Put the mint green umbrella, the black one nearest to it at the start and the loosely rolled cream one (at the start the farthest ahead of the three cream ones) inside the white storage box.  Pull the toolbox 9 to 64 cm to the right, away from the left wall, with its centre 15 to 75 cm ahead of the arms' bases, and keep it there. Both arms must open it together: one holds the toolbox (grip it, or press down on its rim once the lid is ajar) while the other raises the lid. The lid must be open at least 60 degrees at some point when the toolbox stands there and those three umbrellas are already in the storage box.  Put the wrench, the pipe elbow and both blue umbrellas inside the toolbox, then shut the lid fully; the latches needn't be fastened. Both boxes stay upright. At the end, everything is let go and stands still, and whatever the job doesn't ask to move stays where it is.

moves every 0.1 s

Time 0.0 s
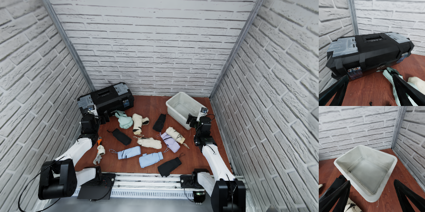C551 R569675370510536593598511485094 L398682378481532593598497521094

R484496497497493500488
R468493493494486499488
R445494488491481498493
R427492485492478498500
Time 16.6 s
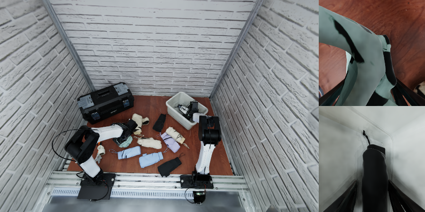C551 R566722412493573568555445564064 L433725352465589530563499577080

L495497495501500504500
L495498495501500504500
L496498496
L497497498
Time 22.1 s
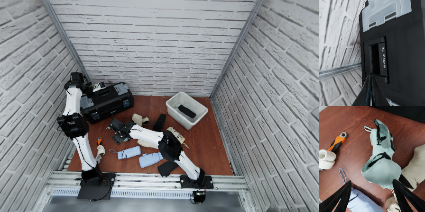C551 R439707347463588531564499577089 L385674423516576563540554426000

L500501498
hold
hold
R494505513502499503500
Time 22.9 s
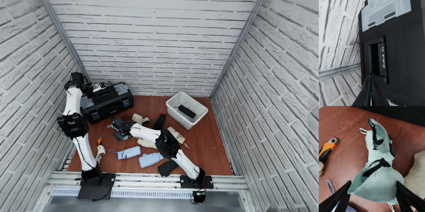C551 R436714357461585535566499575089 L385675423516576563540553425000

R477506545509497512500
R474509536507496510500
R475515527506496508500
R478521517504496506500
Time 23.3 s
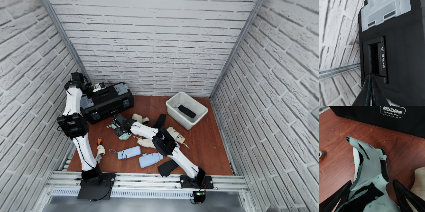C551 R431720368456580540566499575089 L385675422516577562540553425000

R482524511502496504500
R484518509502496504500
R486510509502497504500 L500498500
R490502507502497504460 L501498500
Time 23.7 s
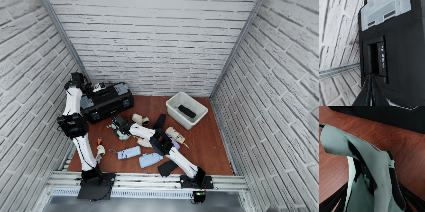C551 R427726370454579540565499576080 L385675422515577562540553425000

R494503505501497503460 L501498500
R497505502500498501460 L501498500
R498505502500498501460 L501498500
R499505503500498501460 L500498500
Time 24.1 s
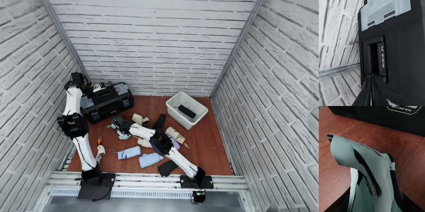C551 R426726371452578540565500576062 L385675422515577562540553425000

R499505502500498500460 L501498500
R499505502 L501498500
R500505502 L501498500
R501505501 L500497500
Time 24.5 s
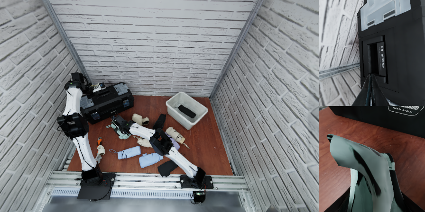C551 R426726371451578540563500577062 L385675422515577562540552425000

R501505501 L500497500
R501505501 L500497500
R502505500 L500497500
R502505500 L500497501
R502505500 L500497501
R502504499 L500498500
R502504499 L500498500
R502504499 L500498501
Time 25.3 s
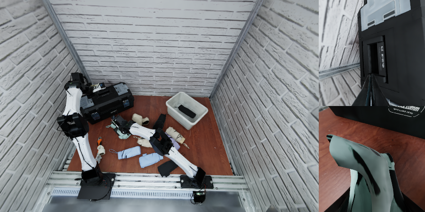C551 R426726372451577540563500578062 L385675422515577562540553425000

R502504499 L500498501
R502504499
R502504499
R502504499
R502504499
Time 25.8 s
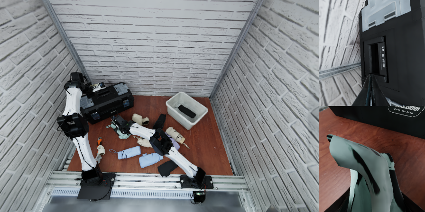C551 R426726372451577540563500578061 L385674422515576563540553425000

R502504499
R502504499 L500502500
R502504499 L500503500
R502504499 L501503500
R505484497 L500503500
R507465494 L500503500
R512439492 L500503500
R515413490 L500502500
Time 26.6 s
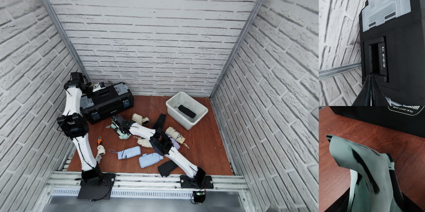C551 R427726371453580538563500578061 L385674422515576563540553426000

R533397496498501499490 L500503500
R544384505499501501490 L500503500
R555375516501502505490 L500503500
R561372524503501509490 L500503500
